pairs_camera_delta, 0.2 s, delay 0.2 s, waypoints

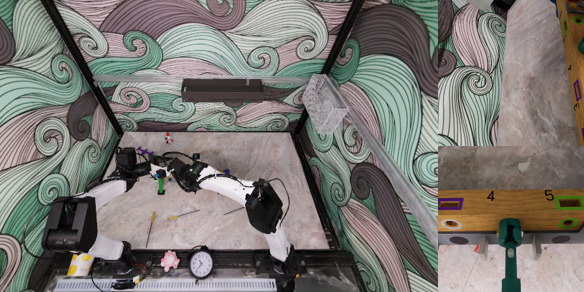R -97 159 857, 0 18 98, 100 0 0, 11. L -218 75 858, 83 -18 53, 3 96 28, 36. Camera 896, 1 -65 -76

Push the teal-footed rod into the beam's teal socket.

R: position x=+0 y=-2 z=+5 rotation rx=+0.3 ry=-0.2 rz=+0.1 grip=-11 | L: position x=+0 y=+0 z=+0 rotation rx=+0.1 ry=-0.2 rz=-0.4 grip=+1
